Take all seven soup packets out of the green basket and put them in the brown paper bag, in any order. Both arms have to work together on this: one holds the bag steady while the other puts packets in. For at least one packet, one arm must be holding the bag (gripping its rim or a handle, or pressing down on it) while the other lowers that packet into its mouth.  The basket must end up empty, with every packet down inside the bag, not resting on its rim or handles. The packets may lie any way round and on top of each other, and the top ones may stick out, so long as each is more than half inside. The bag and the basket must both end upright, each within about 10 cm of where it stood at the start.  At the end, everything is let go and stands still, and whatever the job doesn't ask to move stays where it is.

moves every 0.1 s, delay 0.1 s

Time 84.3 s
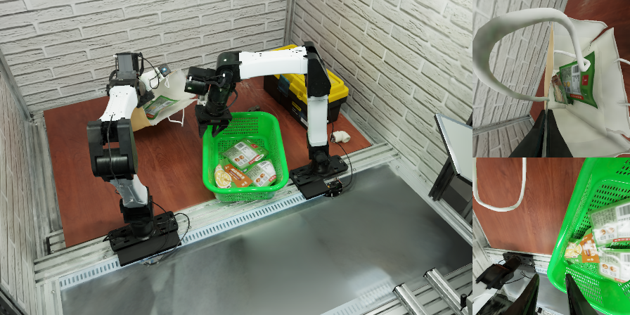C546 R479712481474596495592527530036 L426695520496558581554570453002

R523526486480521482500
R524528485479521481500
R525529485479521480500
R524531485479520481500
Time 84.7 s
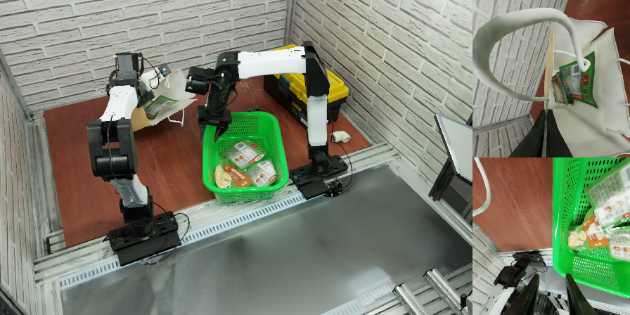C546 R480714478476595482597525505036 L426695520496558581554570453002

R523532484480519482500
R522542485485513485500
R519546486491507488500
R517545489494503490500
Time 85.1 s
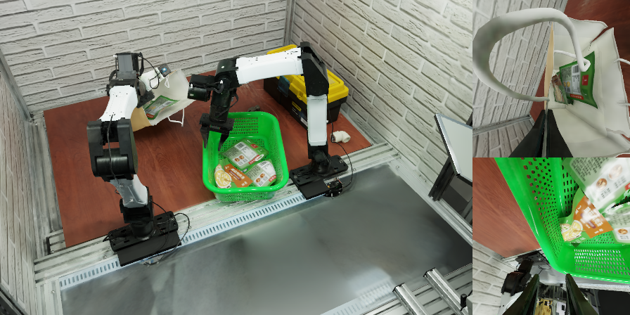C546 R483722475481594471598515485036 L426695520496558581554570453002

R514538491496501493500
R512533493497500494500
R513531494498499493500
R514528494498499492500
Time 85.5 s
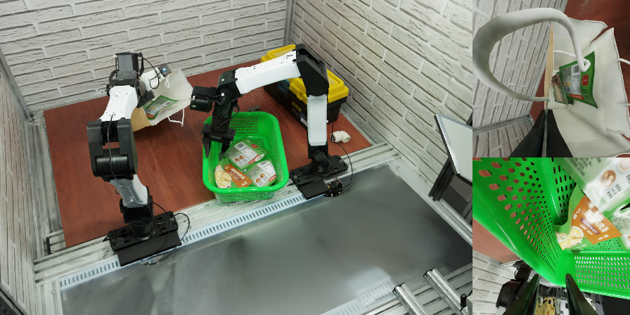C546 R484730475480593469597515482036 L426695520496558581554570453002

R516527494498498491500
R518528494498498490500
R520528494498498489500
R520529494498498489500
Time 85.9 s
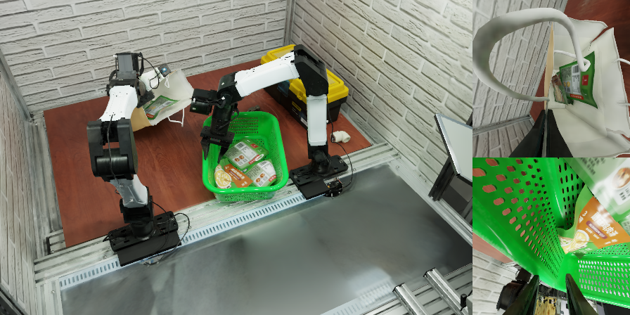C546 R482733475477592469597517481036 L426695520496558581554570453002

R522532494499498488500
R523531494499498487500
R525530495499498486500
R527529494499498485500
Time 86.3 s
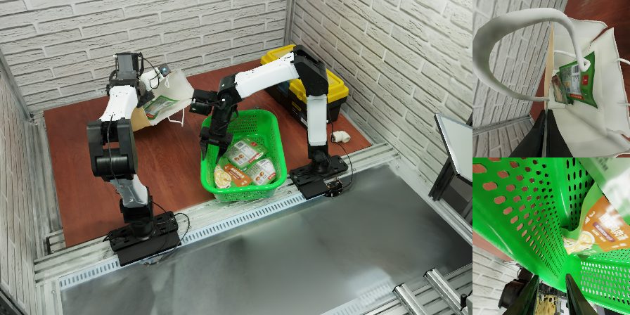C546 R481733474475591469596520481036 L426695520496558581554570453002

R527529494499498485500
R527529494499498485500
R528529494498498485500
R528527495499498485500
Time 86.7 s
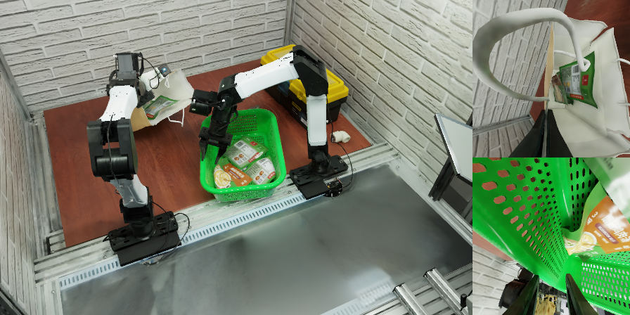C546 R480734474474591468596521481036 L426695520496558581554570453002

R529526495499498484500
R529524496499499485500
R526522496500499486500
R521516497500499489500
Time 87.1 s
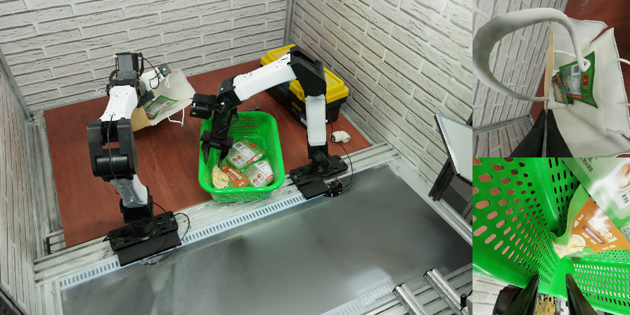C546 R483738474480592467597514481036 L426695520496558581554570453002

R512507498500499494500
R507501499500499497500
R504500500
R502500500
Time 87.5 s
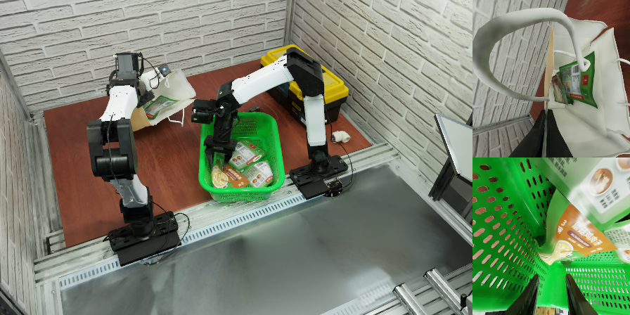C546 R487741473486593467598508482036 L426695520496558581554570453002

hold
hold
hold
R497505498501499500500 L491494507497500496499
R494511497501499499500 L482488514494500492499
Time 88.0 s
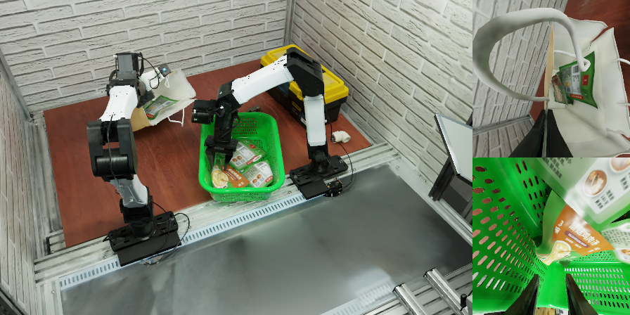C546 R487741473487593467598507482036 L426695520496558581554570453002

R494515497 L474484522490500488499
R493515498 L470483524489500486499
R492510500500500501500 L476487519491500488499
R494510500 L475489518491501488499
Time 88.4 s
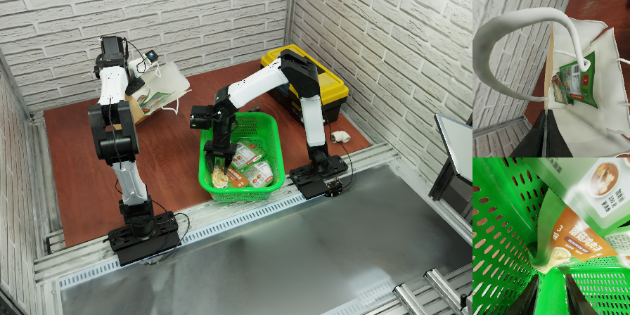C546 R487745472491594467599504483036 L418690527503566575562558447002

R495512500 L474490519490501487499
R496510500 L477491518491501489499
R496512500 L477493517492501489499
R496515500 L478494515492502489499
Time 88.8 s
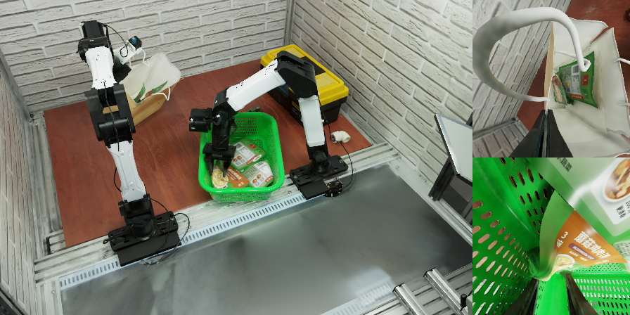C546 R486748472490594467599504483036 L409688535511573568570543443002

R498513500 L479495515492502490499
R499511500 L481497513493502490499
R501507501 L490498506496502494499
R501507501 L496498501497502496499
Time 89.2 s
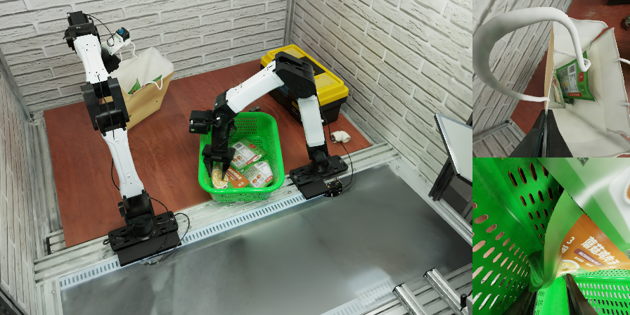C546 R485749472489594467598506484036 L401687541518576562574531440002

R501507501 L503498496500502499499
R501506501 L506498494501502501499
R502506501500501499463 L515499488505501505499
R502506501500501499463 L523500481508501509499
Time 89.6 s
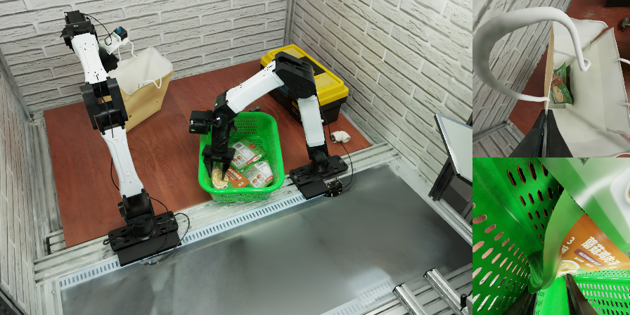C546 R485750472488593467598507484027 L401687540519577561574530439002

R507506501500501497482 L531501475510501513499
R507507502501501496486 L534501475512500515499
R507507502501501496486 L525502483510499513499
R507507502501501496486 L522505485511498513499
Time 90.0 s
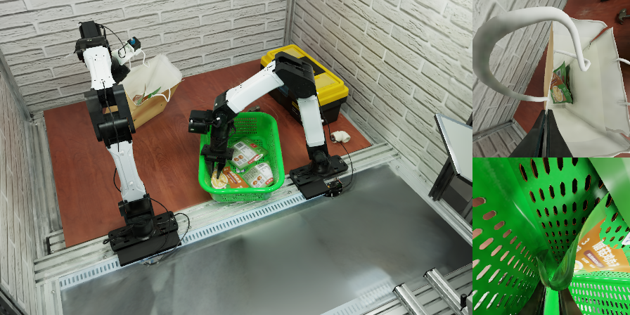C546 R484749471486593466598508484014 L412688531513572568568543440002

R507507502501501496490 L521508486512497514499
R507507502501501497490 L518507487511497513499
R507507502501501496490 L517510488510497513499
R507507502501501496490 L515511490510496512499
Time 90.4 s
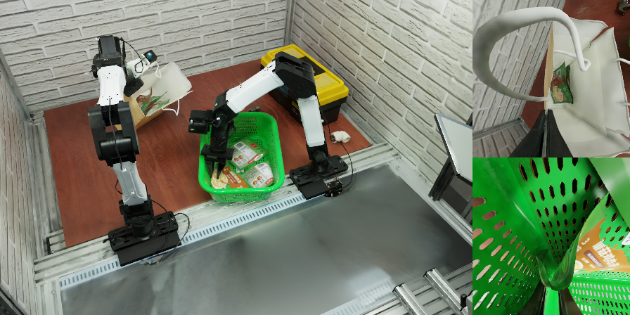C546 R484749471486593466598508484014 L420691524506566575561557445002

R507507502501501497490 L510510493508496510499
R507500503501501496490 L506508496506496508499
R508493503501501496490 L503507498505496507499
R509487504501501496490 L500505499504496505499
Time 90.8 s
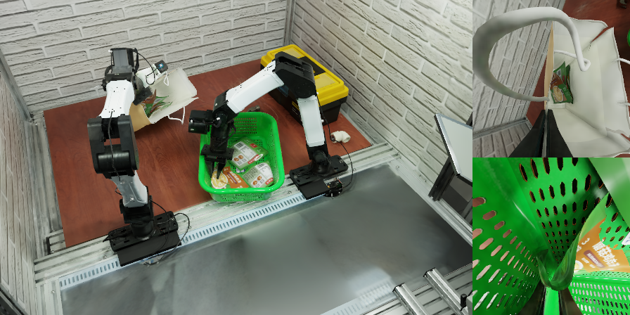C546 R484749471486593466598508484014 L426693520501560580555566449002

R509483504501501496490 L496503500502496504499
R508480505501501497490 L494502502501496503499
R506478505 L494502502501496502499
R503476505 L494501502501496502499
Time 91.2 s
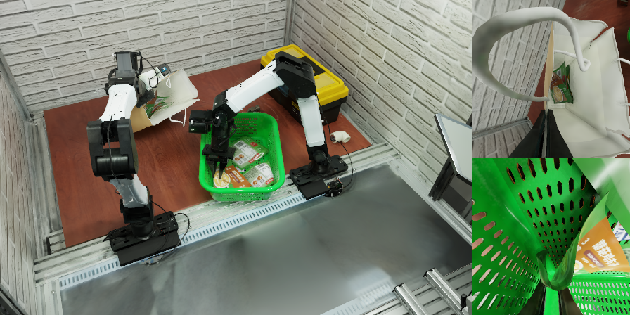C546 R486749471491594466599504484014 L427694520500559581554568450002

R500473504 L494501502501496502499
R497471505501501504490 L494502502501497502499
R495470504501501505490 L494501501501497502499
R493472504500501506490 L495501501501497502499
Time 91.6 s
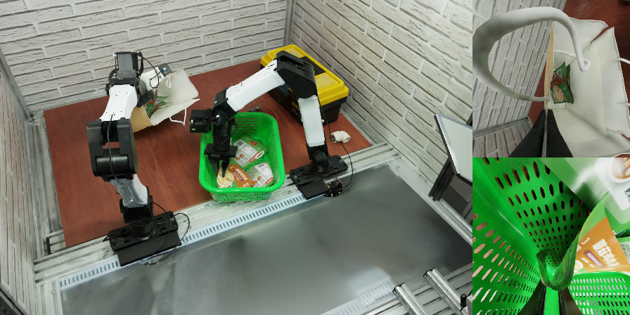C546 R489747472494594467599500484014 L427694520499559581554569451002

R492475503500501506490 L497500500
R492477503500501506490 L497500500
R492478503500500506490 L497500500
R491478503500501506490 L498499500
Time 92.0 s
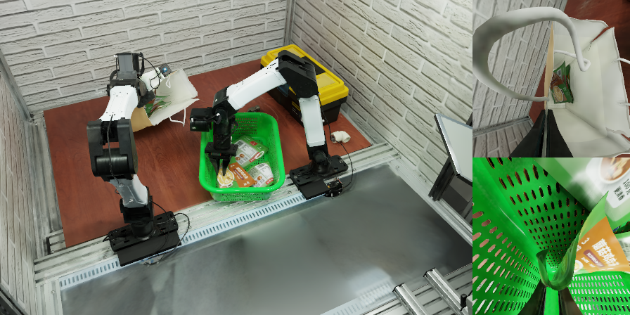C546 R489746472495594467599500484014 L427695520497558581554569452002

R491478503500501506490
R492481503500500506490
R495488502500500504490
R499497501
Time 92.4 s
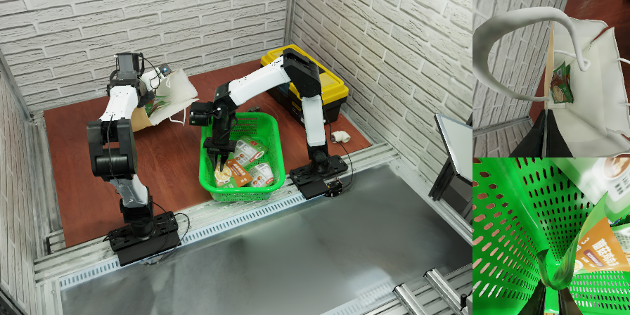C546 R487741472490594468598505483014 L427695520497558581554569453002

hold
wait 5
R500490501505497504490
R501479502511494509490
R501468503516491513490
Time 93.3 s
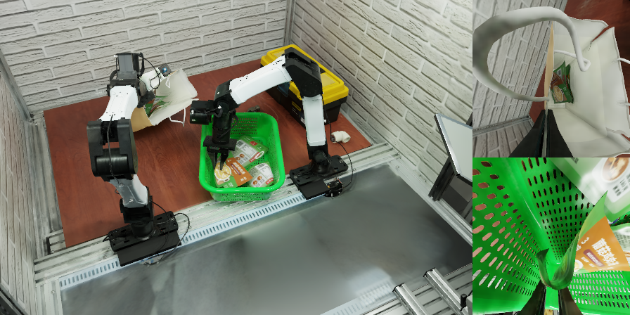C546 R487740473488594469599507484014 L427695520497558581554570453002

R502462502519489515490
R503464503521488514490
R503468505522488513490
R501469508523489514490
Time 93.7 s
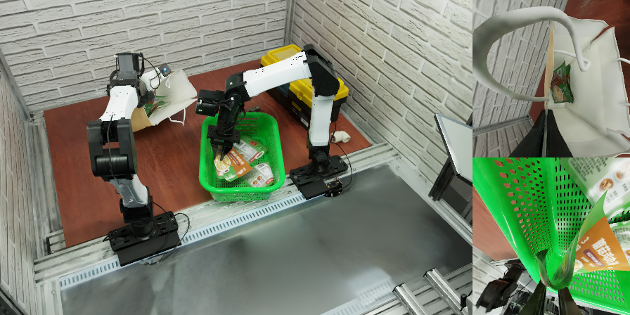C546 R487728473476596483597524497014 L427695520496558581554570453002

R498467510523489515490
R496466512523489516490
R494468513523489516490
R492469514523489516490
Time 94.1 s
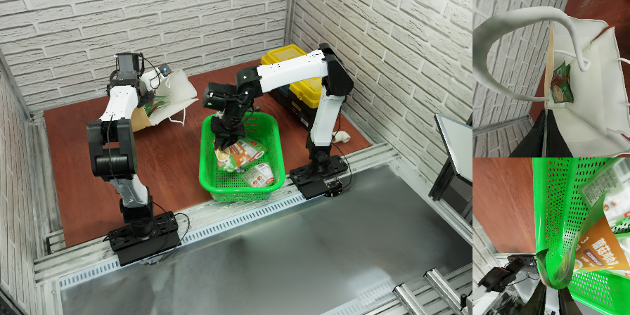C546 R488718475464593498592536515014 L427695520496558581554570453002

R490471514523488517490
R488472515523488518490
R488474516524488518490
R486475517524488518490
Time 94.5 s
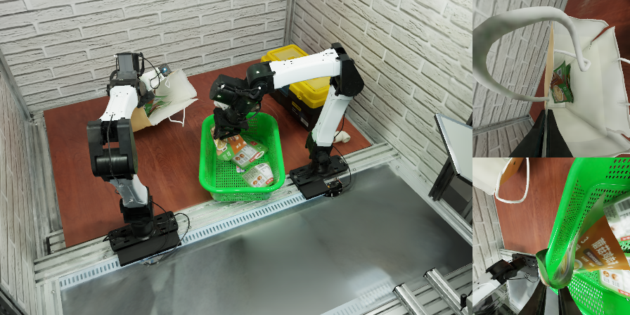C546 R487710478451587510584544533014 L426695520496558581554570453002

R483474517524488519490
R481472517523488520490
R480471518523488521490
R479469519523489521490
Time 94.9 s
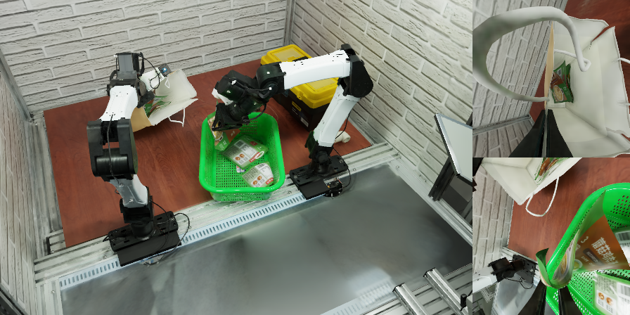C546 R485705483438576519572546553014 L426695520496558581554570453002

R478468520523489522490
R477467521523489522490
R477466520522489523490
R476464519522488523490
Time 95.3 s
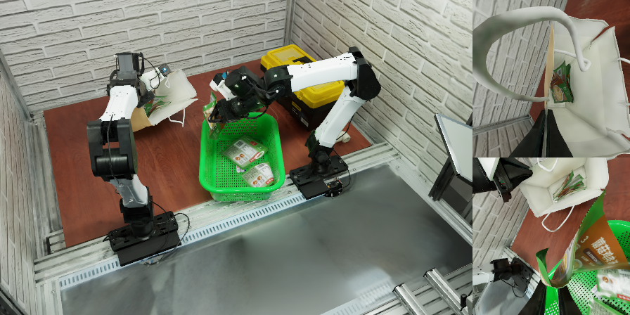C546 R482700488425562524558543570014 L426695520496558581554570453002

R475463517522487524490
R475462515522486524490
R476461513522485525490
R476459513522484525490
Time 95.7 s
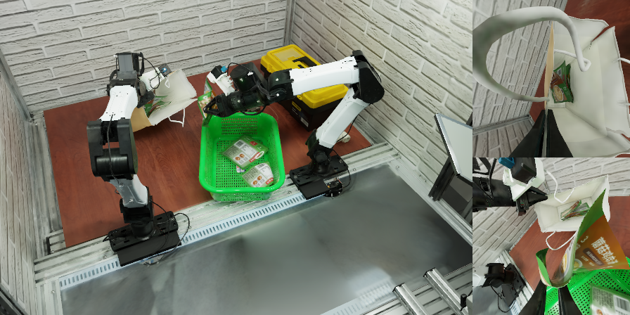C546 R478696496415546527544534583014 L426695520496558581554570453002

R476457512522484526490
R477456511522483527490
R477459509522483526490
R477466507523482525490
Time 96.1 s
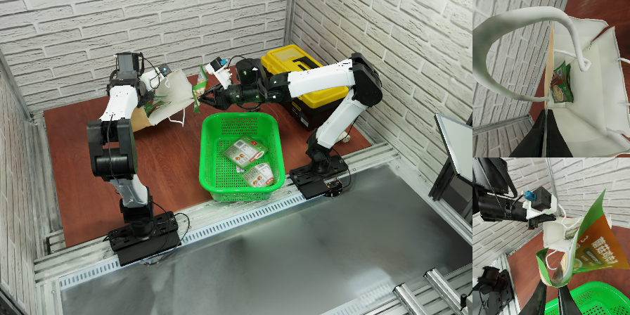C546 R473690503406526523529524593014 L426695520496558581554570453002

R478469506523482525490
R475478508519485521490
R473486510514489518490
R471495510509492514490
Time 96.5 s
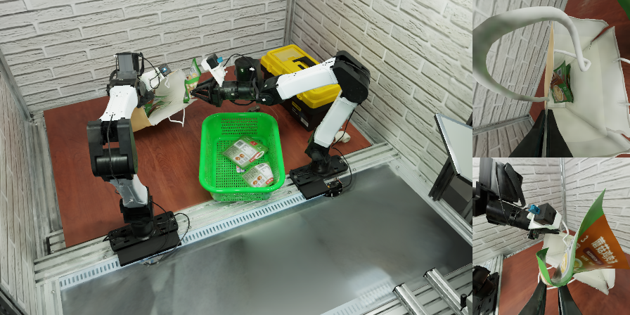C546 R466690509402512514516511598013 L426695520496558581554570453002

R471499511507494513490
R479488507506495513490
R481487507506496514490
R480488508505497514490
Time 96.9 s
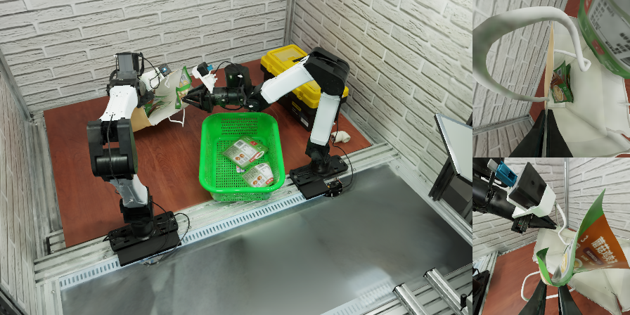C546 R458699514401511511512509599013 L426695520496558581554570453002

R479497509505498513490
R481505508504498511490
R488496504504498511490
R488492504504498511490
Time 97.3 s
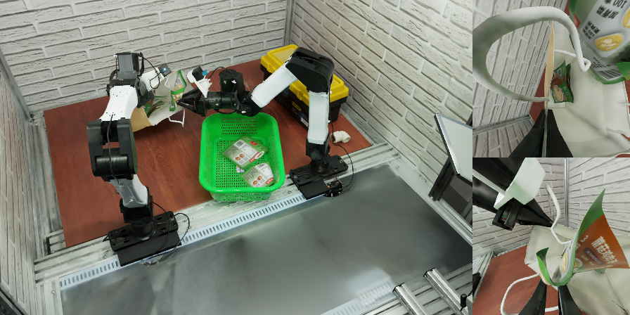C546 R453705517401508510511508599013 L426695520496558581554570453002

R488493503503498509490
R487496504503498508490
R491494503502498507490
R492493502502498507490
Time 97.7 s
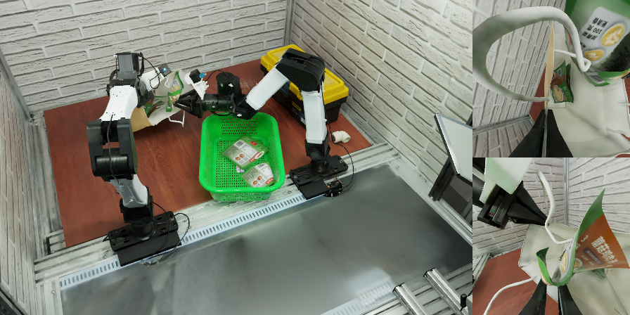C546 R450707519401506510511507599013 L426695520496558581554570453002

R492493502502498507490
R491494502502498507490
R492495502502498507490
R492495502502498506490
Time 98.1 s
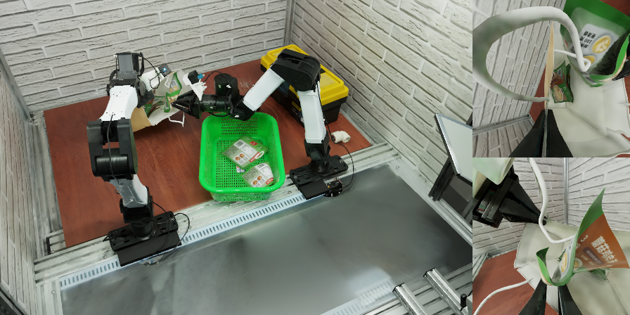C546 R448709520401505510510507599013 L426695520496558581554570453002

R492495502502498506490
R494495502502498506490
R496494500502499505490
R497493499501499505490
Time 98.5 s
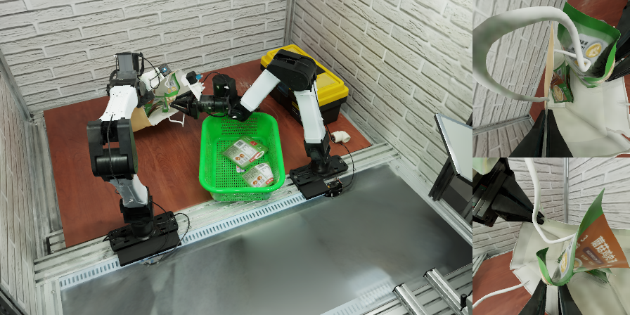C546 R447710521401504510510507599013 L426695520496558581554570453002

R497492498501499505490
R497492498501499505490
R497491498501499505490
R498492499501499505490
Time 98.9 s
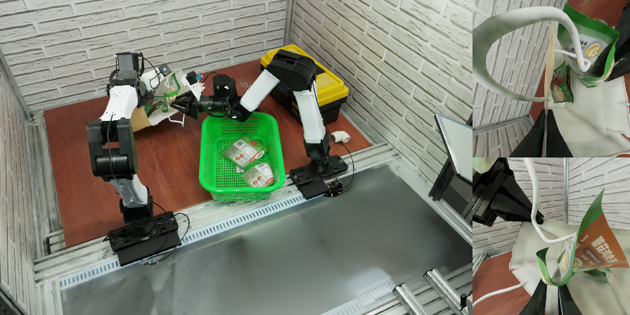C546 R446710522401503510510507599013 L426695520496558581554570453002

R499492499501499504490
R499492499501499504490
R499494499
R500496500
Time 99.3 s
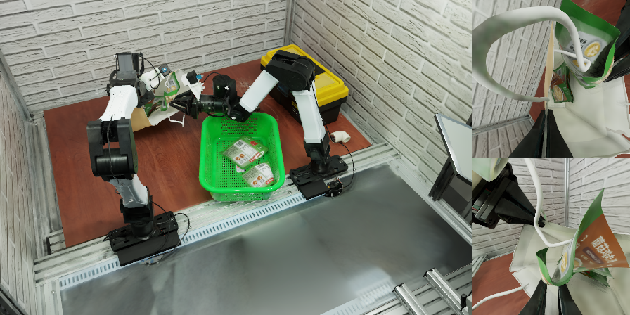C546 R446709521400500509509506599013 L426695520496558581554570453002

hold
hold
hold
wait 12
R500502500500500499540
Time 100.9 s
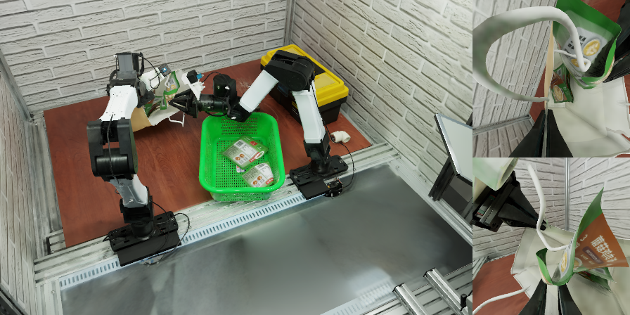C546 R446708521400498508508506599013 L426695520496558581554570453002

R501502500500500499540
R502502499500500499540
R503502499500500499515
R504501499500500499509
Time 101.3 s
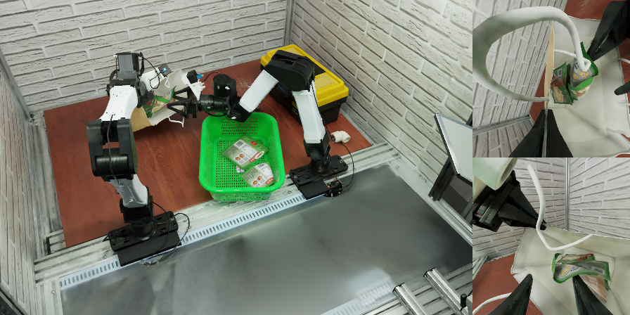C546 R446708521400499508508506599060 L426695520496558581554570453002

R506502499
R516502498
R526502497
R537503497
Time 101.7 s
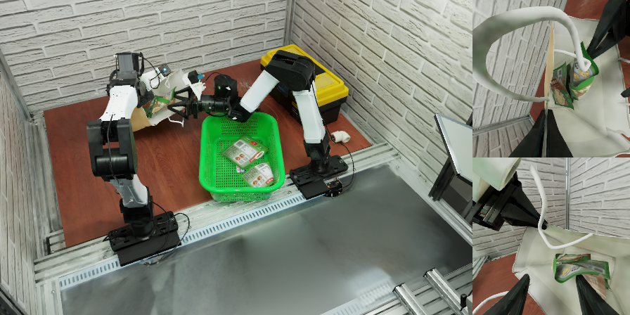C546 R448708521400499508508506600065 L426695520496558581553570453002

R541502497
R538496494502502498520
R534491491504504496520
R528493489506507490511
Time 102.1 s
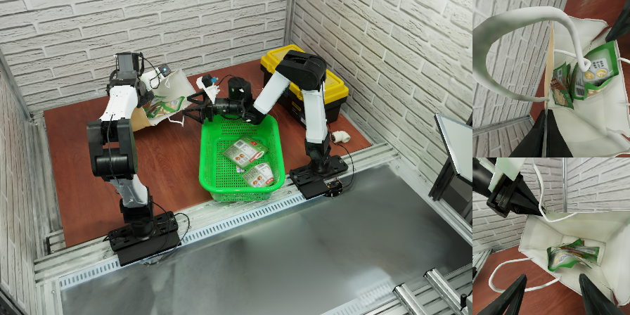C546 R460711520401504510510507599079 L426695520496558581553570453002

R526503489507510483500
R523515488507513477500
R524526489506515473500
R526533491506516470500
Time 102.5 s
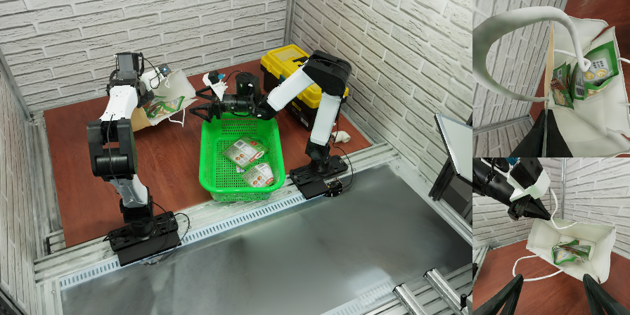C546 R467705515402511517517499599085 L426695520496558581554570453002

R529535493506517469500
R531533495507518469500
R531527496508518470500
R531520497509518471500
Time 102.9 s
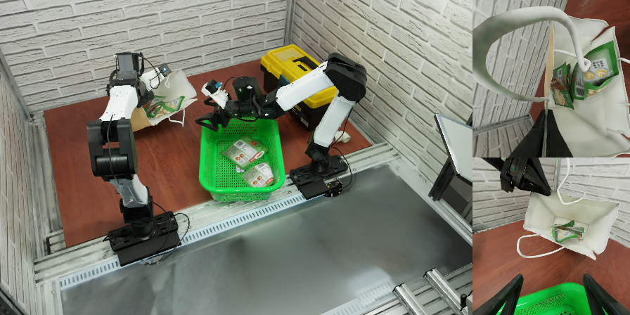C546 R473712510411534530528489596085 L426695520496558581554570453002

R531515497510518473500
R533513497510518473500
R535513497509518473500
R536512498509519474500
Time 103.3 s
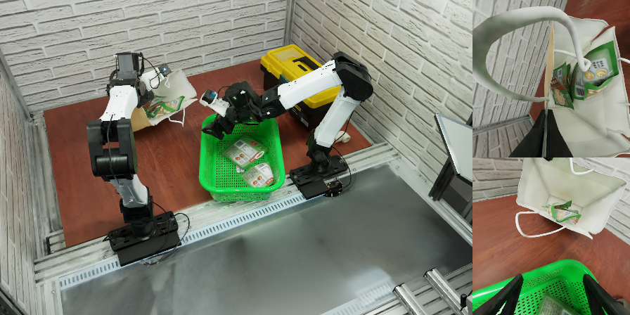C546 R479716505426552543534474590085 L426695520496558581554570453002

R537513498509519474500
R537516498509519473500
R538516498510519472500
R537513499510519473500
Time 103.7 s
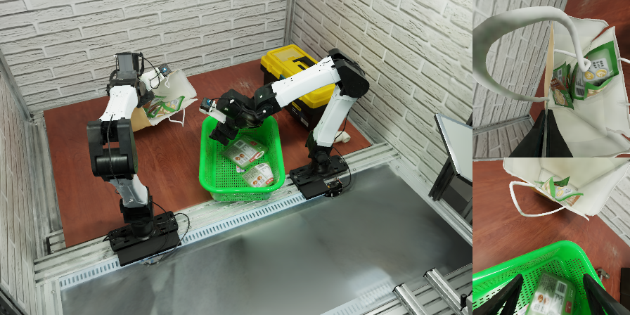C546 R486719501446564555538461584085 L426695520496558581554570453002

R537511499511518474500
R537512500511517475500
R538512499511516476500
R533521501510512483500
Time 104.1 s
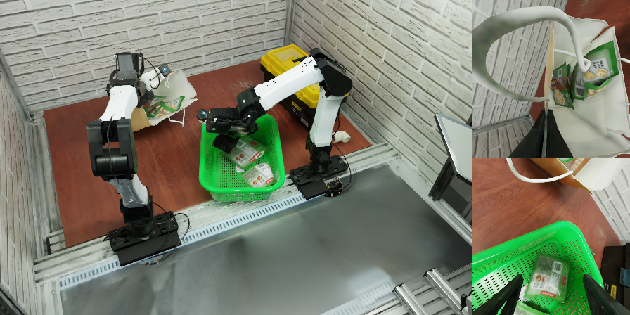C546 R492724498471571564539447576085 L426695520496558581554570453002

R527524503509508489500
R522525505507504494500
R517523505507502496500
R510520504506501497500
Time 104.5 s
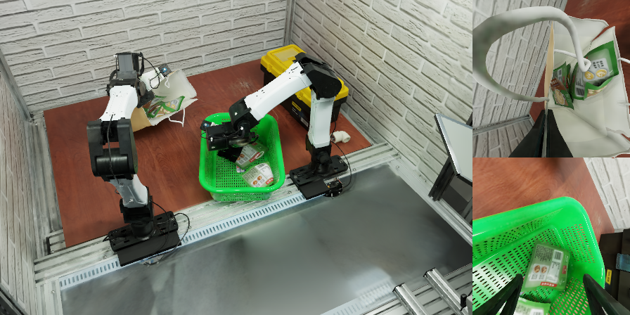C546 R498733497484571568538441571085 L426695520496558581554570453002

R505516503506500498500
R504512503506500499500
R506510504506499498500
R506508504506499498500
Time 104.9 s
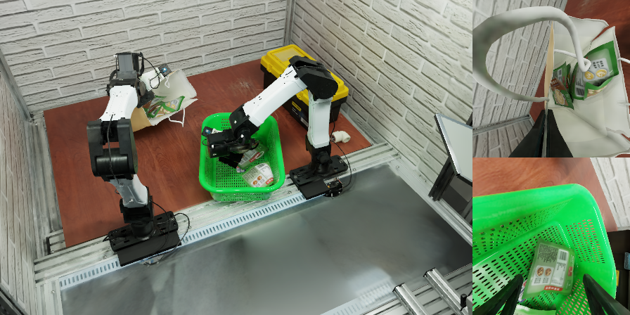C546 R498739497484571568539441571085 L426695520496558581554570453002

R506508504506499497500
R507508504506499497500
R508508504506499496500
R508505505506499496500
